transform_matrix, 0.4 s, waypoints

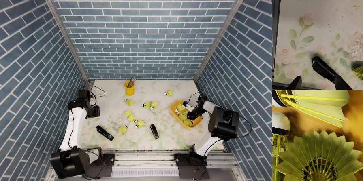R 312 -389 23, 16 12 -98, 57 -82 -1, 30. L 247 348 189, 30 5 -95, 17 -99 0, 52. Camera -122 62 883, 64 0 -77, 0 -100 0
right matrix: 0.809 0.566 0.161 0.312 0.552 -0.825 0.124 -0.389 0.202 -0.011 -0.979 0.023; gripper: 0.030
left matrix: 0.941 0.166 0.296 0.247 0.159 -0.986 0.049 0.348 0.300 0.001 -0.954 0.189; gripper: 0.052

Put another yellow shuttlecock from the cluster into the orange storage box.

right matrix: 0.805 0.568 0.169 0.312 0.556 -0.823 0.118 -0.389 0.206 -0.001 -0.979 0.025; gripper: 0.053
left matrix: 0.942 0.168 0.292 0.248 0.160 -0.986 0.050 0.348 0.296 0.000 -0.955 0.189; gripper: 0.053
